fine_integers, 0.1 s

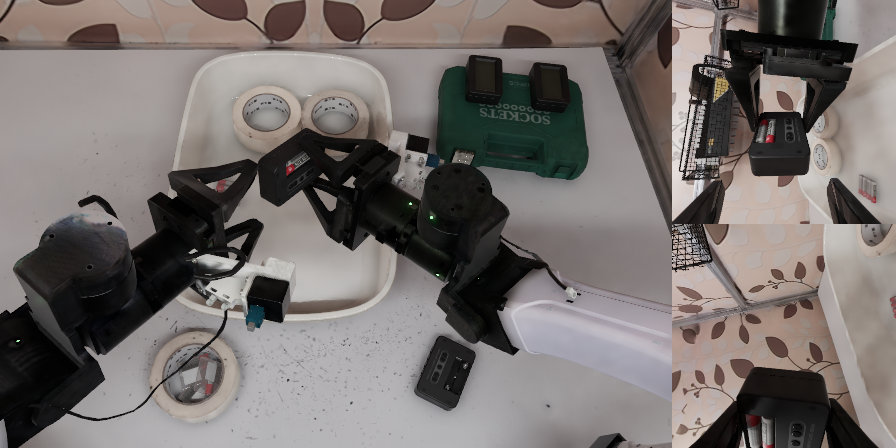R 339 -2 229, 65 75 -9, -21 7 -97, 56. L 280 63 250, 73 -65 -21, -27 1 -96, 76. Camera 0 2 729, 47 -5 -88, -4 -100 4
33912,-169,22859,-14970,7444,-3795,5576,27981,6329,25041,-10528,18965,-16458,7638

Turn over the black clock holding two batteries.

33840,-217,23373,-14898,7400,-3871,3038,28186,6325,25244,-10524,18818,-16468,7644
